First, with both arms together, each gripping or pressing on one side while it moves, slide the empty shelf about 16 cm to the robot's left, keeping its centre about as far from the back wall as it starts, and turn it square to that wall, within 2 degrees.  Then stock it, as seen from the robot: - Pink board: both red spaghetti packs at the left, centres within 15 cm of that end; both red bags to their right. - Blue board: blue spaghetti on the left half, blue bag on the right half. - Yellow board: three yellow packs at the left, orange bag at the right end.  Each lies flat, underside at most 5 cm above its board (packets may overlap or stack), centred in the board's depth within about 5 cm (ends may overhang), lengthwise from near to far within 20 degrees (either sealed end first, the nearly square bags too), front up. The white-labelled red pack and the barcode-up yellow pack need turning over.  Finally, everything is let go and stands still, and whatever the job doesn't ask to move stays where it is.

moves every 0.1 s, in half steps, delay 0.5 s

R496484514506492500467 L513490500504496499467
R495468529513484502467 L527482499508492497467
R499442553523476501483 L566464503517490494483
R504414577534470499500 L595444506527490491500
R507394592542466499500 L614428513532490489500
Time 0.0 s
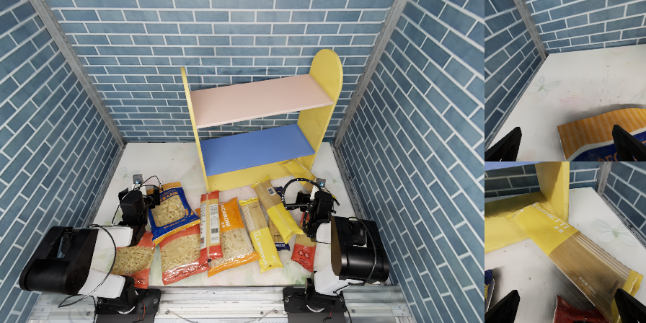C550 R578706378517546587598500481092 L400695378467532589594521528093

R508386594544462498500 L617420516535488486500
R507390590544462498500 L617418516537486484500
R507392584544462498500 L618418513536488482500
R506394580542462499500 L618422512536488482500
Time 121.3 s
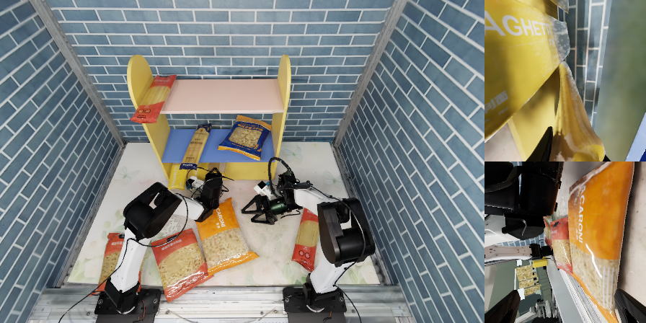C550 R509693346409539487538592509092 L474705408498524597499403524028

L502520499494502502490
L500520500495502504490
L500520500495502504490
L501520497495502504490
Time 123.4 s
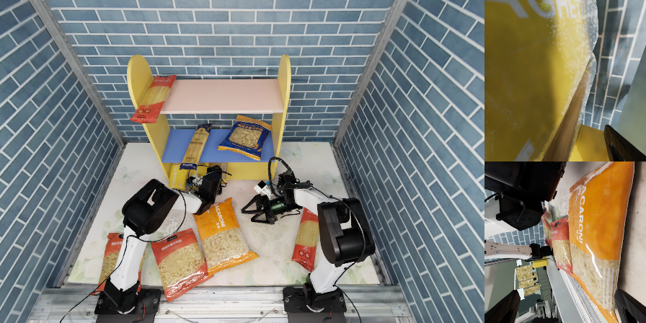C550 R509693347409539487538592509092 L475714411510541591502409541076

L482492344476502516500
L479470341480504521500
L474450353486520534500
L470442360488538546500
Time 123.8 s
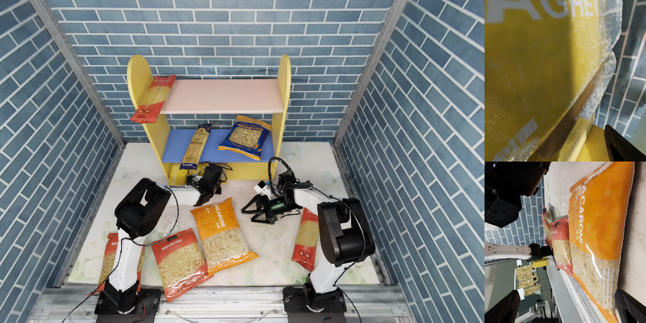C550 R509693347409539487538592509092 L475714407510559580503420559076

L457460365493568568500
L450484369497594587500
L444512363500614601460
L448526357504630608460
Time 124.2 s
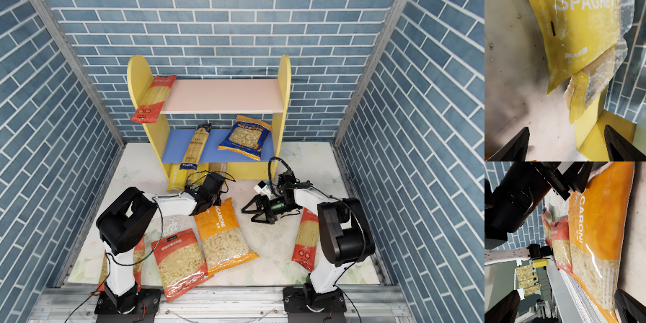C550 R509693347409539487538592509092 L478708388513566574507425566076

L450536348511638608460
L450542344514644605462
L450550344521646601472
L451556346527648594495
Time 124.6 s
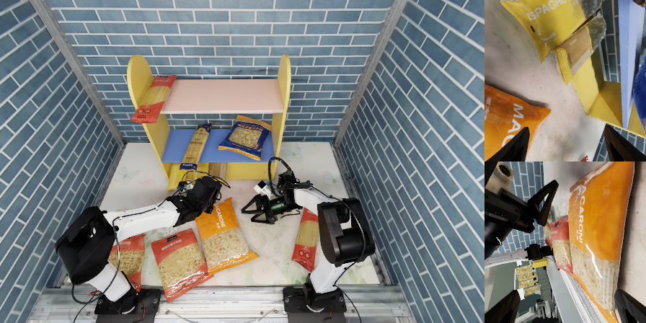C550 R509693347409539487538592509092 L475694372522565572541426554067

L451566352529640587500
L452568360528634579500
L461558395520598561500
L467548425510564543500
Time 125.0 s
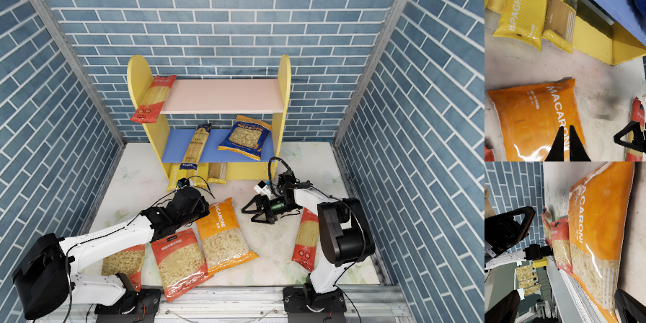C550 R509693347409539487538592509092 L470690355535570562587451505003

L472544448502536531500
L474546458496522525500
L475548464492514521500
L476548466489510518500
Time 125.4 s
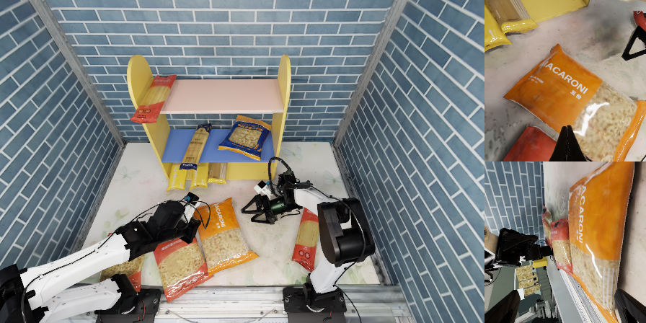C550 R509693347409539487538592509092 L465691339547572550582486444000

L476548466489508516500
L476548466489506516500
L478540472490506514500
L485522482495504510500
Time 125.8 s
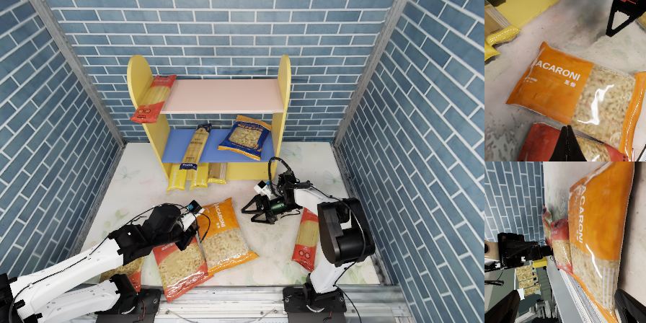C550 R509693347409539487538592509092 L464691335549573547571498430000

L491510492
L497504497
hold
hold
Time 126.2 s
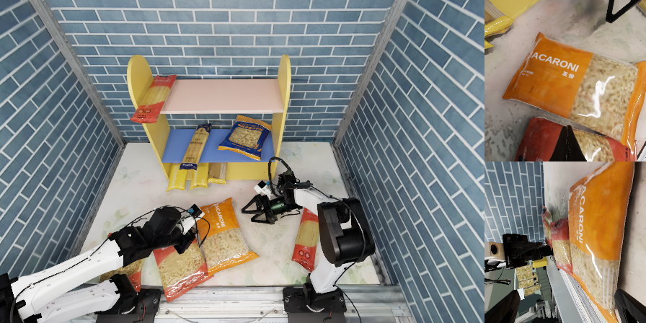C550 R509693347409539487538592509092 L463695333547576544569499428000

hold
hold
R494508500501494502500 L506508511503498497500
R489518499502488506500 L513516519504496494500
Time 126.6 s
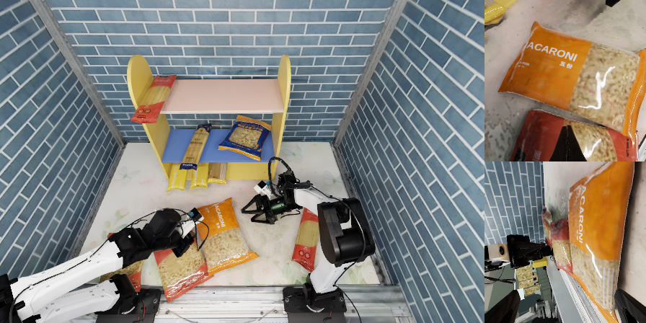C550 R509693347409539487538592509092 L461697331546579542568500426000

R483548499496482508500 L521542531506496494500
R477580493486476509500 L526558542508494491500
R477590487483480506500 L528560539508494491500
R477580482485486505500 L530546539508494491500
R474554479491492503500 L531524536509494489500
R469540483493496504500 L530518532509496489500
